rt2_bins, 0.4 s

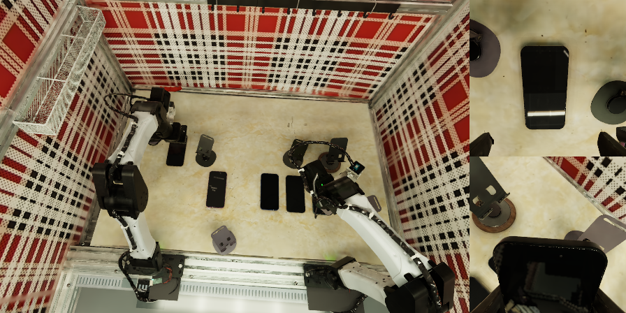R 259 -298 158, 38 -57 -73, -71 -68 16, 72. L 438 303 113, 18 -1 -98, 0 -100 1, 94. Camera 5 40 915, 42 2 -91, 6 -100 1

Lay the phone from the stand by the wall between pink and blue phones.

0 134 165 118 141 144 149 128 128 128 128 128 128 128 1
